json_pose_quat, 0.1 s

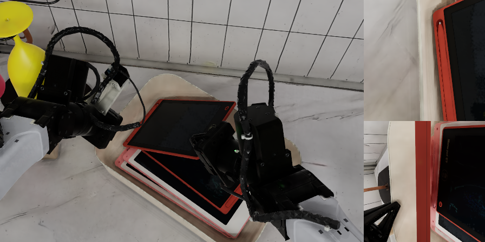R 492 31 127, 52 62 -59, -27 -53 -80, 5. L 541 208 76, 49 -28 -82, -49 -87 1, 3. Camera 160 24 766, 50 6 -86, 13 -99 1
{"right": {"position": [0.492, 0.031, 0.127], "rotation": [0.416, -0.855, 0.248, -0.186], "gripper": 0.005}, "left": {"position": [0.541, 0.208, 0.076], "rotation": [0.078, 0.924, -0.239, 0.287], "gripper": 0.003}}

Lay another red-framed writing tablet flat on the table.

{"right": {"position": [0.472, 0.010, 0.155], "rotation": [0.481, -0.813, 0.254, -0.207], "gripper": 0.000}, "left": {"position": [0.541, 0.209, 0.077], "rotation": [0.078, 0.924, -0.242, 0.286], "gripper": 0.000}}
